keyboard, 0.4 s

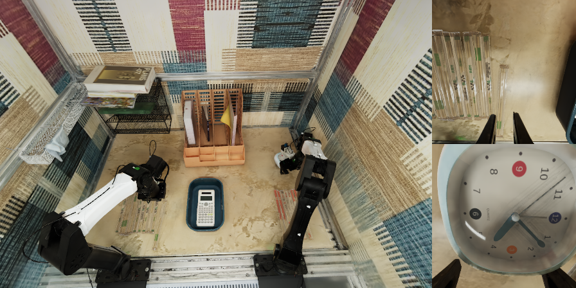R 380 894 549, -8 99 10, 94 5 34, 91. L -259 789 353, -1 99 14, 100 1 3, 18. Camera 915, -1 77 63, 100 1 0

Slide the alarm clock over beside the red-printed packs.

R> a1 w1
